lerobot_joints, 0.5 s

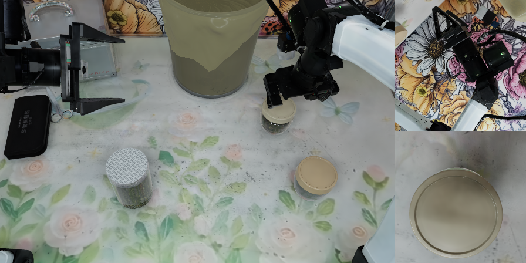R joints 14 104 86 -59 -1 -1, 378 -213 133, 22 5 -97, 24 -97 0, 93. L joints -3 76 62 -29 65 -93, 302 130 291, 25 -93 -28, 71 -3 71, 94. Camera -120 -3 704, 58 -1 -81, 0 -100 1
{"right_j1.pos": 13.6, "right_j2.pos": 103.9, "right_j3.pos": 86.2, "right_j4.pos": -59.0, "right_j5.pos": -0.6, "right_j6.pos": -0.5, "right_grip.pos": 99, "left_j1.pos": -3.2, "left_j2.pos": 75.7, "left_j3.pos": 62.3, "left_j4.pos": -29.3, "left_j5.pos": 65.4, "left_j6.pos": -92.9, "left_grip.pos": 99}

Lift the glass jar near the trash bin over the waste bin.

{"right_j1.pos": 13.9, "right_j2.pos": 104.5, "right_j3.pos": 85.6, "right_j4.pos": -58.2, "right_j5.pos": -0.6, "right_j6.pos": -0.3, "right_grip.pos": 100, "left_j1.pos": -3.2, "left_j2.pos": 75.7, "left_j3.pos": 62.3, "left_j4.pos": -29.3, "left_j5.pos": 65.4, "left_j6.pos": -92.9, "left_grip.pos": 100}
